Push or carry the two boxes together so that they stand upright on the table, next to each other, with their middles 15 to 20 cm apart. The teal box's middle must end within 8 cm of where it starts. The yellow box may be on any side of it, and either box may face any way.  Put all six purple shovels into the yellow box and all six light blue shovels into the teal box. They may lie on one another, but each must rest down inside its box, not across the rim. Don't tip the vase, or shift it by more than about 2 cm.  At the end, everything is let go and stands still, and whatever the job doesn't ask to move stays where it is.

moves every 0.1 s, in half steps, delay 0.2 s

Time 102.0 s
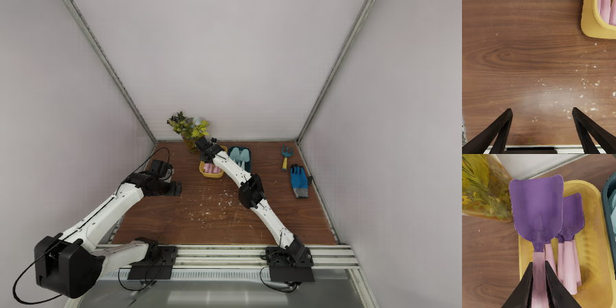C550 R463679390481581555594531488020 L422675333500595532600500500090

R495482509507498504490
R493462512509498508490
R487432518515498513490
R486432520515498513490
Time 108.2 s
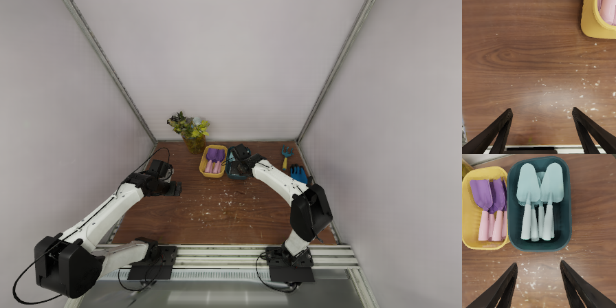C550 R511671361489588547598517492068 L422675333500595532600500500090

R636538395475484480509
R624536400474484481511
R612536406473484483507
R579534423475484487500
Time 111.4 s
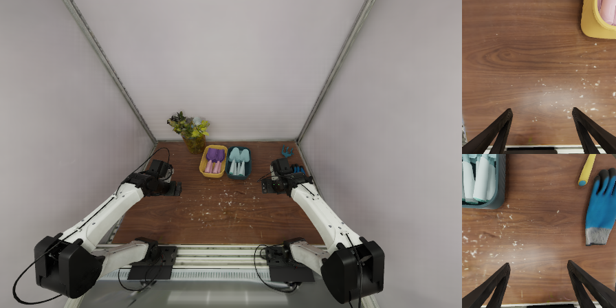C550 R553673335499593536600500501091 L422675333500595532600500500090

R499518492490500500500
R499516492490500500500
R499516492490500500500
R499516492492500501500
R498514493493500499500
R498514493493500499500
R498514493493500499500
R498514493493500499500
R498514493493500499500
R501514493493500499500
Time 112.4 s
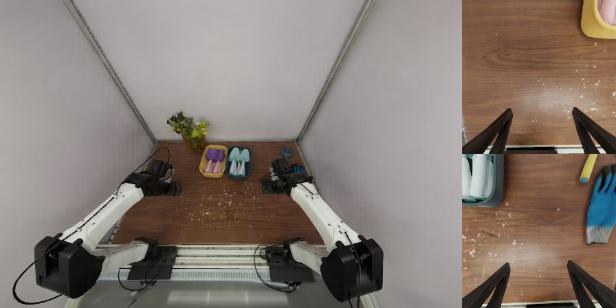C550 R553674335500594535600500501091 L422675333500595532600500500090

done
